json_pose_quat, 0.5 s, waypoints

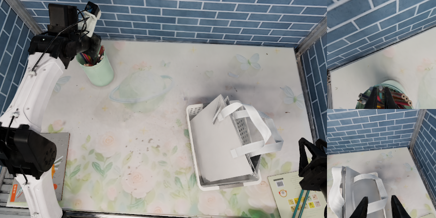R 247 -319 351, 89 3 -46, -1 -100 -9, 34. L 613 264 195, 69 -8 -72, -32 -92 -21, 11. Camera 147 -1 796, 34 1 -94, 6 -100 1
{"right": {"position": [0.247, -0.319, 0.351], "rotation": [0.036, -0.855, 0.030, -0.517], "gripper": 0.034}, "left": {"position": [0.613, 0.264, 0.195], "rotation": [0.037, -0.906, 0.192, -0.375], "gripper": 0.011}}

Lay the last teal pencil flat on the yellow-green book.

{"right": {"position": [0.296, -0.201, 0.405], "rotation": [0.164, -0.766, -0.106, -0.612], "gripper": 0.040}, "left": {"position": [0.614, 0.263, 0.193], "rotation": [0.037, -0.905, 0.192, -0.377], "gripper": 0.010}}
